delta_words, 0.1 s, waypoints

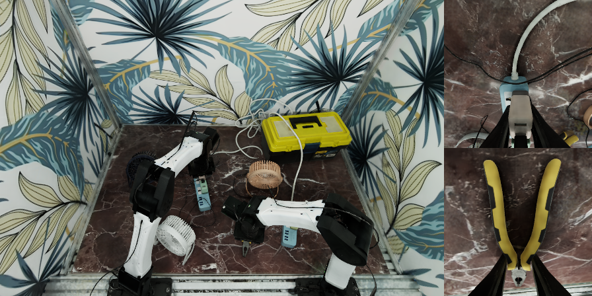R 110 874 275, 0 100 0, 98 0 -20, 36. L -68 829 509, -1 100 4, 97 0 24, 26. Camera 889, 2 78 62, 100 -2 0

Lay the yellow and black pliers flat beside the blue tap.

R right 9 up 69 away 2 tipaway 0 close 36 L down 1 tipaway 0 close 26
